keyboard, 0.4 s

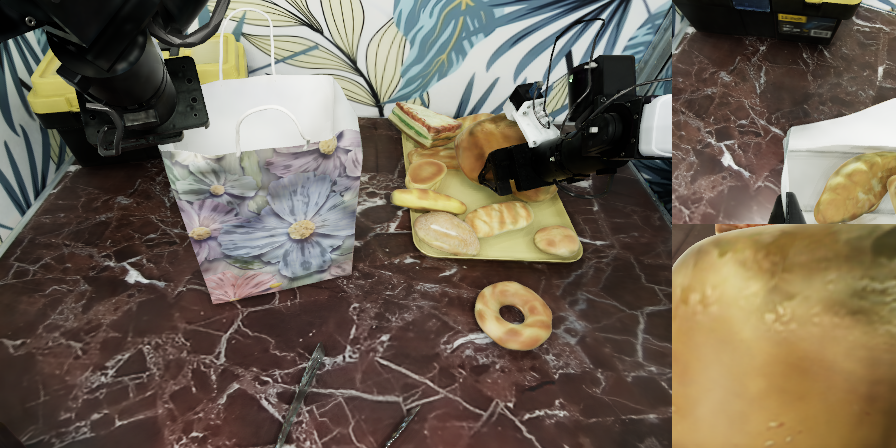R 282 425 497, -21 76 61, 95 0 32, 84. L -184 258 368, -20 78 59, 95 0 32, 2. Camera 511, 1 74 67, 100 -1 0

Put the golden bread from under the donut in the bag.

R> a2 r1 s1 x2 L> x2
